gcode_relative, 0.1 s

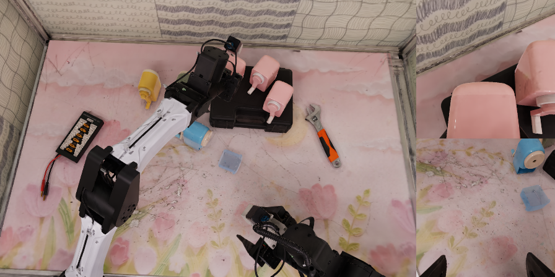R 163 -74 148, 45 63 -63, 81 -58 1, 75. L 560 -14 134, 69 -38 -62, -49 -87 -1, 54. Camera 77 22 911, 35 1 -94, 5 -100 0

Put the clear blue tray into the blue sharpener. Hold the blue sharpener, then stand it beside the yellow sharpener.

T1 G91 G1 X12.6 Y1.2 Z-4.9 A-0.4 B0.2 C0.8 S75.2
T2 G91 G1 X0.0 Y0.1 Z-2.2 A0.0 B0.0 C0.0 S12.7
